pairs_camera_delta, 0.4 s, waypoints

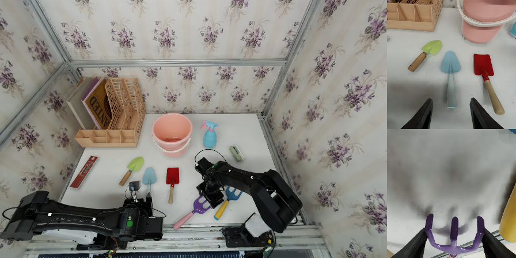R 63 335 826, -17 75 64, 62 59 -52, 70. L -215 280 734, -9 -26 96, 99 -8 7, 51. Camera 875, 1 -65 -76

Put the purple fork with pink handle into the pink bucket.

R: position x=-2 y=-46 z=-51 rotation rx=+1.0 ry=-0.6 rz=+0.5 grip=-41 | L: position x=+0 y=+0 z=+0 rotation rx=+0.0 ry=-0.1 rz=+0.0 grip=+1
